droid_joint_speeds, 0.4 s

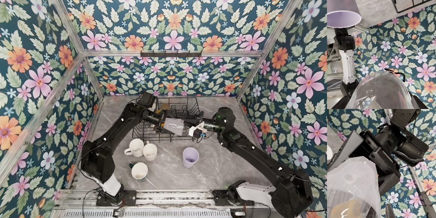R joints 26 70 51 14 -49 -67, 279 -34 325, 27 96 -7, 46 -6 89, 11. L joints -25 95 87 -51 62 -109, 274 11 278, -16 -90 -42, 93 -28 24, 71. Camera -122 65 899, 63 -1 -77, 0 -100 0

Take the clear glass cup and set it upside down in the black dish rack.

[-0.02, 0.01, 0.00, 0.02, -0.01, 0.00, 0.69, 0.00, -0.01, -0.01, -0.01, -0.01, 0.00, 0.69]
